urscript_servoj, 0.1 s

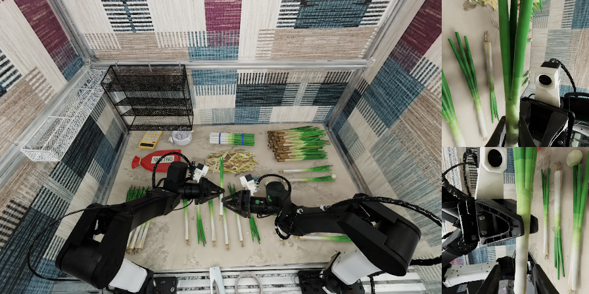R joints 41 94 28 52 -36 80, 239 27 129, 21 96 -20, -2 -20 -98, 36. L joints -20 91 40 11 55 -53, 287 50 120, 12 -92 -37, 1 -37 93, 13. Camera -45 51 798, 63 -1 -78, -4 -100 -1
servoj([0.7150, 1.6402, 0.4874, 0.9118, -0.6294, 1.3923]) # right
rq_move(157) # right
servoj([-0.3547, 1.5828, 0.7002, 0.1980, 0.9614, -0.9218]) # left
rq_move(220) # left

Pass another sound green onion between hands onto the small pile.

servoj([0.6255, 1.3377, 0.4641, 0.4309, -0.4861, 1.3001]) # right
servoj([-0.2399, 1.4528, 0.8532, -0.4068, 0.8728, -0.5199]) # left
rq_move(225) # left
